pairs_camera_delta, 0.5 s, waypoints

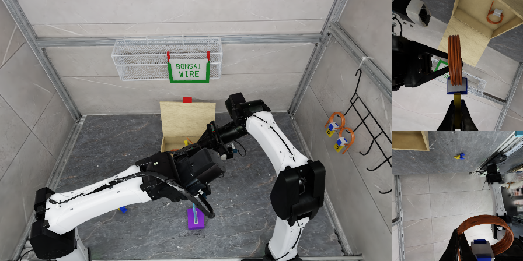R 3 57 738, -87 43 24, 17 71 -68, 5. L -21 55 666, 2 -37 93, -89 41 18, 7. Camera 885, -1 -65 -76

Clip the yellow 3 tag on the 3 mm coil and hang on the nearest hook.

R: position x=+0 y=+3 z=+3 rotation rx=-0.2 ry=+1.0 rz=-0.3 grip=-5 | L: position x=-1 y=-1 z=+0 rotation rx=+0.3 ry=-0.7 rz=+0.1 grip=+23
